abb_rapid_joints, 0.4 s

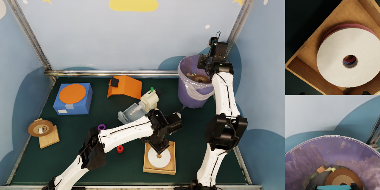R joints -8 114 123 -38 -1 0, 566 -387 340, 86 -12 -49, -14 -99 0, 35. L joints -65 136 132 -82 -1 -16, 197 -124 105, 5 -5 -100, -77 -64 0, 60. Camera -133 -43 882, 64 -2 -76, 0 -100 2
T_ROB_R: MoveAbsJ [-8.1,113.8,122.5,-38.4,-0.5,0.1], vmax, fine, tool0;
T_ROB_R: g_MoveTo 35.2;
T_ROB_L: MoveAbsJ [-64.8,136.2,132.2,-82.1,-0.8,-15.9], vmax, fine, tool0;
T_ROB_L: g_MoveTo 60.4;

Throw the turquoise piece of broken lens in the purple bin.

T_ROB_R: MoveAbsJ [-8.1,113.8,122.5,-37.9,-0.5,0.1], vmax, fine, tool0;
T_ROB_R: g_MoveTo 0.0;
T_ROB_L: g_MoveTo 61.7;
